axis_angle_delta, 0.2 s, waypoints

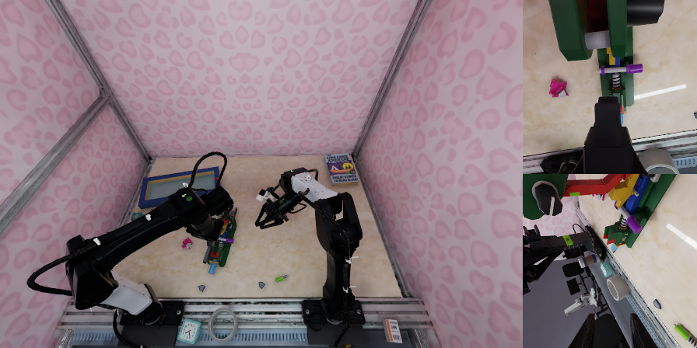R 257 -65 153, -44 76 -47, 10 -49 -87, 32. L 208 109 178, 15 4 -99, -27 -96 -8, 22. Camera -114 -80 884, 64 1 -77, 0 -100 -2

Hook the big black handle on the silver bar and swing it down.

right position: 0.0 0.0 0.0; gripper: 3.3
left position: 0.7 -0.5 -0.6; rotation: -0.73 0.21 0.65 4.9; gripper: 0.0
